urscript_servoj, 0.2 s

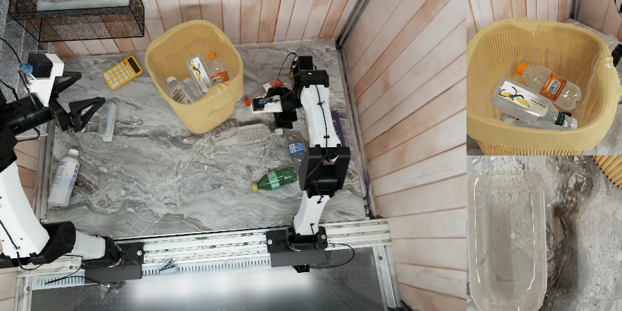R joints -3 118 105 -76 -29 -98, 402 -246 141, 4 49 -87, 99 7 8, 87. L joints 1 98 140 -78 49 25, 350 187 488, 56 -73 -39, -78 -62 6, 80. Camera 21 -95 1075, 26 -2 -97, -8 -100 0
servoj([-0.0525, 2.0530, 1.8337, -1.3344, -0.5047, -1.7110]) # right
rq_move(20) # right
servoj([0.0196, 1.7031, 2.4409, -1.3633, 0.8478, 0.4314]) # left
rq_move(40) # left

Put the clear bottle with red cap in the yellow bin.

servoj([-0.0601, 2.0740, 1.8101, -1.3706, -0.5133, -1.7605]) # right
rq_move(18) # right
